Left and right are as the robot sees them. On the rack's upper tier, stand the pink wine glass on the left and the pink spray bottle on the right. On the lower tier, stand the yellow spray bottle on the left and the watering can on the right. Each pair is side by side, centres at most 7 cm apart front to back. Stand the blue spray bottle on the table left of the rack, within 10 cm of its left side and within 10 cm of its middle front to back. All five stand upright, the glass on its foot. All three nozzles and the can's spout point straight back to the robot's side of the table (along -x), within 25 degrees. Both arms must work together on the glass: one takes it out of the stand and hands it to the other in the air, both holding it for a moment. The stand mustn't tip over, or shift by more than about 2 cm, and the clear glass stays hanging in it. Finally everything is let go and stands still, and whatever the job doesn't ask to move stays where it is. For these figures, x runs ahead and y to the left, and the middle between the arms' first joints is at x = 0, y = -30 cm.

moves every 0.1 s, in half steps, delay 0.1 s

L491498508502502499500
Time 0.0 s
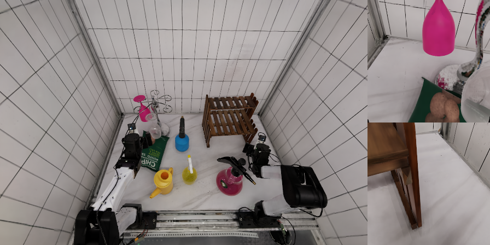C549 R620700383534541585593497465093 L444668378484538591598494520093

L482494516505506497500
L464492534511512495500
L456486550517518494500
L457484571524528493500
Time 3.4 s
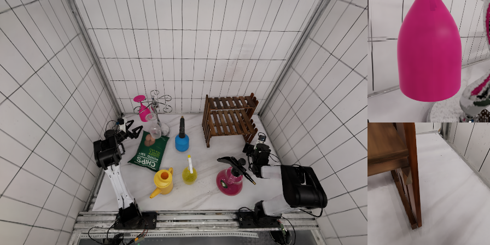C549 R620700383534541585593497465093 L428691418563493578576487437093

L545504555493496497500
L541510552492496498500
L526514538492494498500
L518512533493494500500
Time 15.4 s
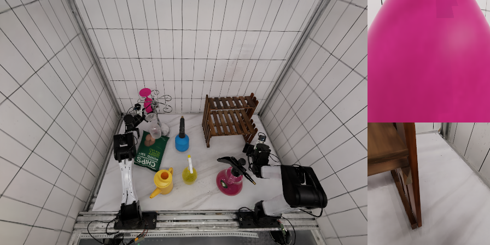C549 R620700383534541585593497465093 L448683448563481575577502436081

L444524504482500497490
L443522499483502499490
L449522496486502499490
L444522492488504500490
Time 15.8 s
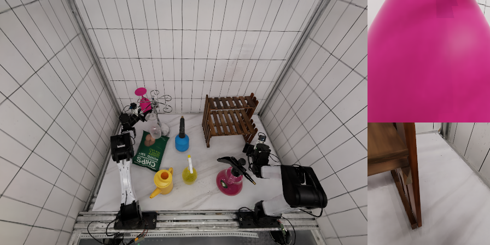C549 R620700383534541585593497465093 L440684449562484577578499437081

L439522488488504500490
L433520475491504501490
L431518465491504501490
L439516450493504500490
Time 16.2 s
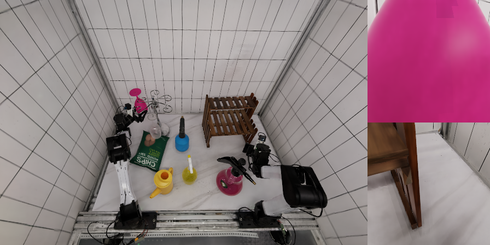C549 R620700383534541585593497465093 L430686448562486577578498437081

L451514439493504500490
R490494499498496504500 L463504431497502502490
R481486500497492507500 L472472431503500505490
R462470500494482513500 L476430419515494512490
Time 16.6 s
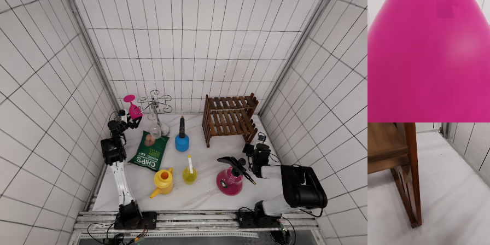C549 R620701383533542584594496465093 L422696440560491580579489440081

R447452502495476519500 L478406406520490518490
R426434501491468527500 L485394383526488524490
R411430496487462532500 L488392369529486529490
R398430483480456536500 L503396355531486535490
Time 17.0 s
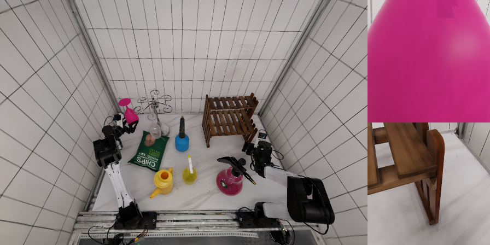C549 R613692382521545587597503475093 L419690425555491583583493444081

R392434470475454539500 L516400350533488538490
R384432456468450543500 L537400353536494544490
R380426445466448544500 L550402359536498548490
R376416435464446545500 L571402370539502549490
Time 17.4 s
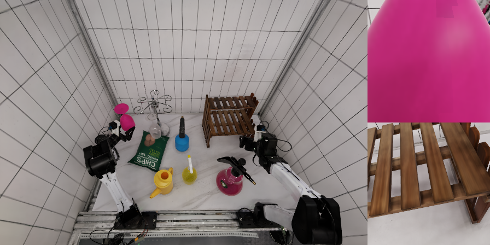C549 R599678381493552585598519496093 L421677402551490586586511450081

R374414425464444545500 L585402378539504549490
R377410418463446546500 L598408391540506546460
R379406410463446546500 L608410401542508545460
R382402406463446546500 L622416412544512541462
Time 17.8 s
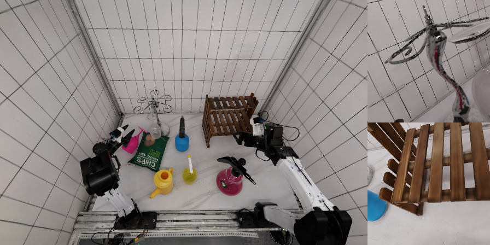C549 R582661374462557573591538518093 L434661384554484582580539455028

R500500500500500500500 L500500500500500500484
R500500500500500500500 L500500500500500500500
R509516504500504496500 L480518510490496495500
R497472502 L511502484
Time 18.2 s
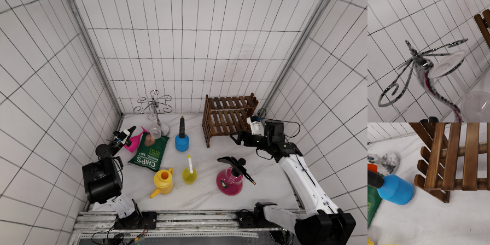C549 R576658369451558565586546523093 L440655380559480579574552457000

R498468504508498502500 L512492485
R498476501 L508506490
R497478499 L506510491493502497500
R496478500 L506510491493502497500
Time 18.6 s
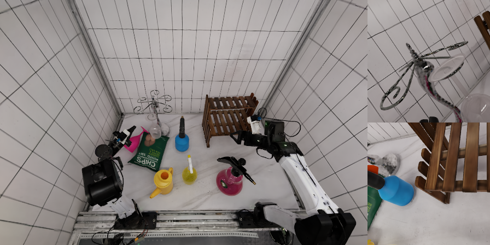C549 R576657370451558565586546524093 L441653379559480579574553458000

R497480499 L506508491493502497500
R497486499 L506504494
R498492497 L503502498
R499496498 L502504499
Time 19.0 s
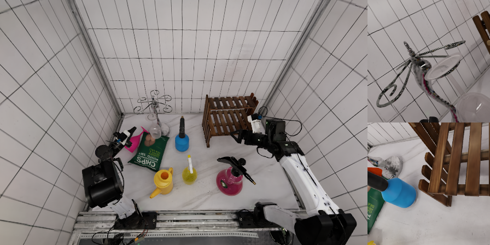C549 R575655370450556566585546525093 L441654378558481579575551457000

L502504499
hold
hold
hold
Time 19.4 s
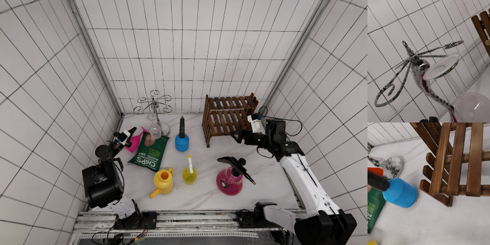C549 R575654370450556566585546526093 L442654378559482579574550456000

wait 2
L498506504498498501540
L495512508494496501540
L489524513486494504540
L487532517482492504540
L482540520475490506540
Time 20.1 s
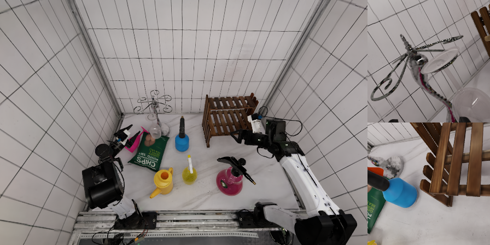C549 R575654370450556566585546526093 L441657379558485580575548454057

L478546525472488508527
L473548528469486510511
L468548529467484511500
L469552526465484512500
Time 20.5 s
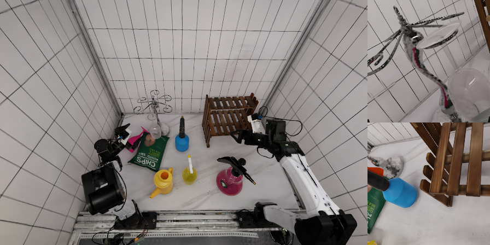C549 R575654370450556566585546526093 L439663381556499583576542450093

L469556522463484513500
L470556516460486515500
L470554512458486516500
L469552507457488517500
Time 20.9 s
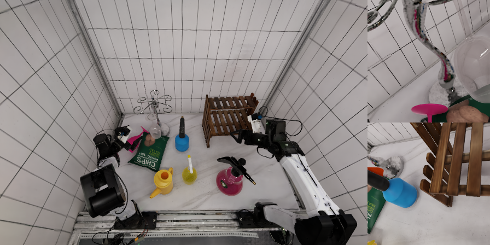C549 R575654370450556566585546526093 L436671384550515585578536448093

L469554503453488519500
L467556496449490520500
L466562490444490520500
L462572483435492521500
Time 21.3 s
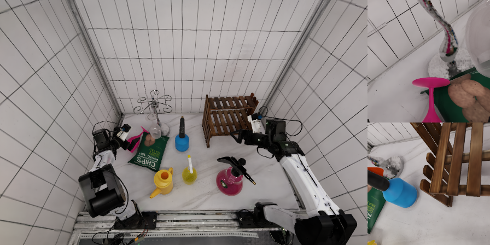C549 R575654370450556566585546526093 L431677386542539582578531446093

L460580477430492519500
L458578469426494522500
L456578463424494521500
L458572458425498520500
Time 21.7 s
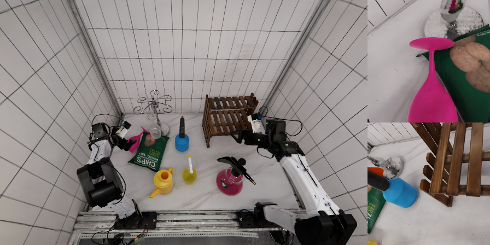C549 R575654370450556566585546526093 L424685385533566568579521442093

L458568455427498519500
L467562454435500516500
L474554457443502514500
L482544462454502509500
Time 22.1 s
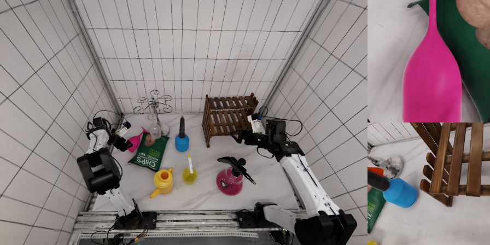C549 R575654370450556566585546526093 L418693382525587544579508439093

L486534469465502507500
L491522477477502505500
L496512486485504502500
L497506495491504501500
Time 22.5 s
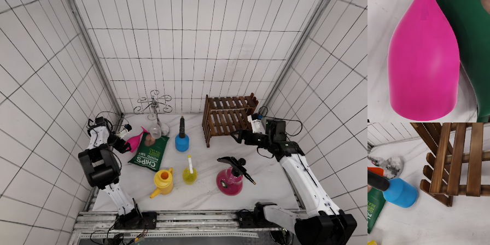C549 R575654370450556566585546526093 L416698378521593529579501439093

L498504501496504500500
L498504501
L498506501
L498504501
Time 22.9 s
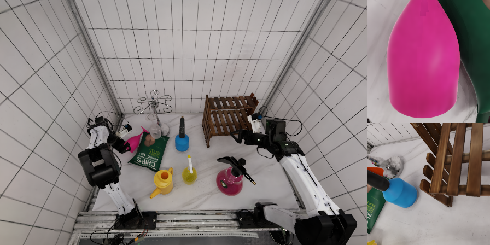C549 R575654370450556566585546526093 L416698378521594528579501438093

hold
hold
hold
hold
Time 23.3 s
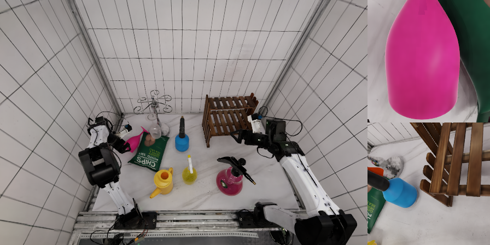C549 R575654370450556566585546526093 L415698378521594527578500437093

hold
L497514507497502495500
L494526513494506490500
L499546517494506487500
L507552515494506487500
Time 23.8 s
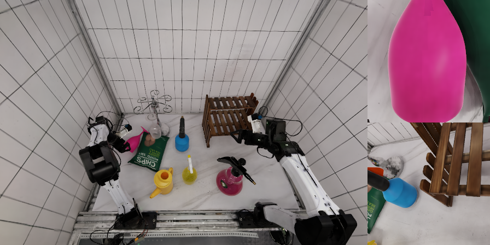C549 R575654370450556566585546526093 L415701380523594524577498436093

L512538509497504488500
L512528512502502492500
L510522517506500494500
L510520517509500495500
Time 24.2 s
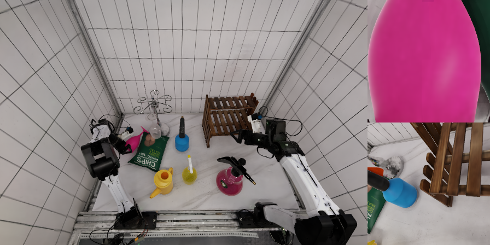C549 R575654370450556566585546526093 L415708380527594519575492435093

L515524512506500494500
L516526507503500493500
L516526504501500495500
L516526504501498495500
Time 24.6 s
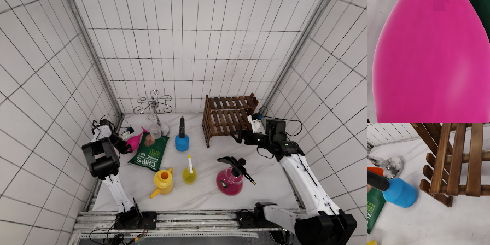C549 R575654370450556566585546526093 L415710382526594521575494434093

L516526504501498495500
L516526504501498495500
L513522502500498493500
L512516500500498493500
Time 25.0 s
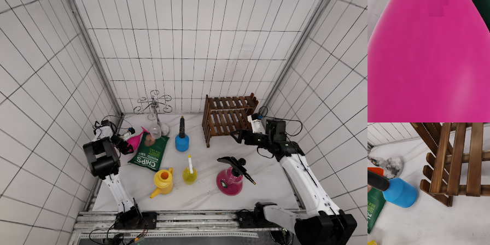C549 R575654370450556566585546526093 L416712383526594521574494433093

L511512498500498493500
L511508498500496493500
L511508498500496493500
L511508498500498493500
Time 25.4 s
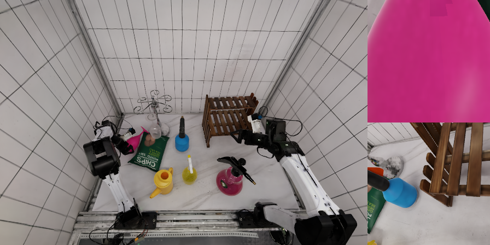C549 R575654370450556566585546526093 L416713383526594521574494433093

L511508498
L506506499
L503504498
hold
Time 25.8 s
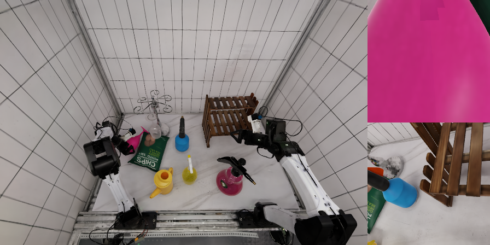C549 R575654370450556566585546526093 L418714383529593522575492434093

hold
hold
hold
L499500498500500500460
L500500500500500500460
